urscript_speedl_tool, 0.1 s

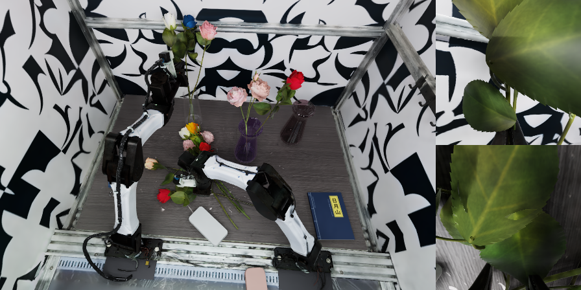R -55 915 359, -4 100 1, 11 0 99, 31. L -139 612 772, 29 -10 95, 93 -20 -30, 2. Camera 928, 1 84 54, 100 -1 0

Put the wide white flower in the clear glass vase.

speedl(in_tool([0.000, 0.000, 0.000, 0.00, 0.00, 0.00]), a=5) # right
rq_move(170) # right
speedl(in_tool([0.000, 0.000, 0.000, 0.00, 0.00, 0.00]), a=5) # left
rq_move(255) # left
